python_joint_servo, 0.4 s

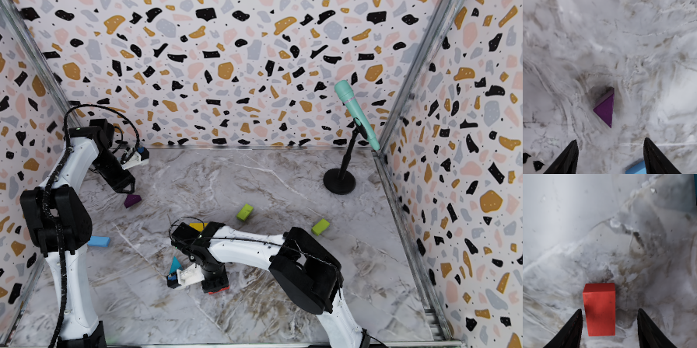R joints 60 119 86 -54 -2 -47, 199 44 34, 1 6 -100, 96 28 3, 50. L joints 6 133 124 -73 5 51, 482 340 106, 15 -8 -99, -72 -70 -5, 57. Camera -129 -63 897, 64 -3 -77, -2 -100 3
right.servo_j([1.048, 2.074, 1.498, -0.937, -0.033, -0.813])
right.gripper.move(0.050)
left.servo_j([0.097, 2.318, 2.165, -1.281, 0.092, 0.897])
left.gripper.move(0.057)

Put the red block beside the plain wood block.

right.servo_j([1.053, 2.100, 1.474, -0.939, -0.004, -0.818])
right.gripper.move(0.051)
left.servo_j([0.126, 2.395, 2.183, -1.268, 0.133, 1.007])
